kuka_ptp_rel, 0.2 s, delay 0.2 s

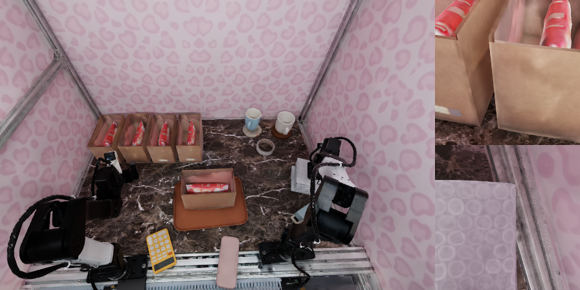R joints -33 82 50 -31 11 -19, 264 -514 99, 26 -40 -88, -32 -90 31, 0. L joints 2 85 19 46 -4 -2, 380 330 112, 93 10 -36, 11 -99 1, 94. Camera -137 -26 881, 61 -7 -79, -10 -100 1

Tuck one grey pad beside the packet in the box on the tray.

R: PTP_REL {A1 0.70, A2 -1.06, A3 1.94, A4 -4.77, A5 1.66, A6 1.57}
L: GRIP(94.4)
